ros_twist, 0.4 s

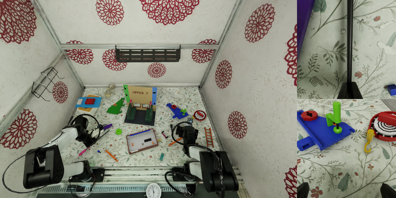R 287 -337 46, 82 -21 -54, -25 -97 0, 93. L 196 314 29, 11 -12 -99, -68 -74 1, 5. Camera -130 -64 879, 64 0 -77, -1 -100 0

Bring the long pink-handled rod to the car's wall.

right_twist: {linear: {x: 0.000, y: 0.000, z: 0.000}, angular: {x: 0.00, y: 0.00, z: 0.00}}
right_gripper: {position: 0.093}
left_twist: {linear: {x: -0.001, y: -0.001, z: -0.001}, angular: {x: 0.00, y: 0.00, z: 0.00}}
left_gripper: {position: 0.000}
